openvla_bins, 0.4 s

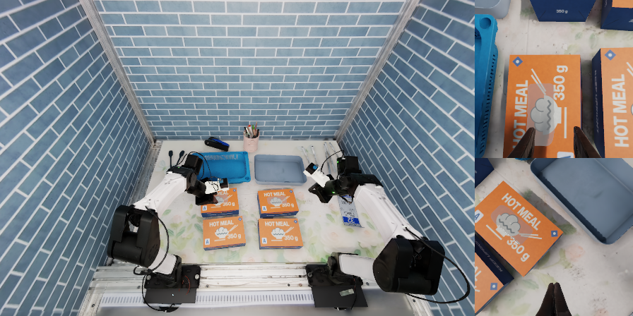R 314 136 820, -41 23 88, 69 -55 46, 0. L -98 172 839, 51 47 72, 12 79 -60, 36. Camera 876, 1 -65 -76

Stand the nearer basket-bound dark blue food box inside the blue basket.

85 149 125 131 113 100 0 105 159 103 141 133 117 27
